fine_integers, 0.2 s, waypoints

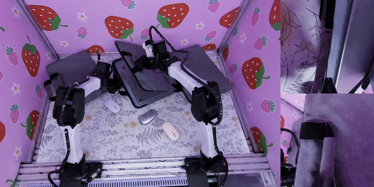R 515 2 183, 46 69 -56, 32 -72 -62, 20. L 465 104 36, 30 -56 -77, 39 -66 64, 0. Camera -89 5 910, 49 -1 -87, -4 -100 -2
51538,248,18344,-22588,-1566,-7420,1965,46545,10362,3550,23779,6317,1952,0

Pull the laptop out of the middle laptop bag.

51731,240,18535,-22408,-1785,-7562,0,47346,10183,3853,23582,6502,2201,0
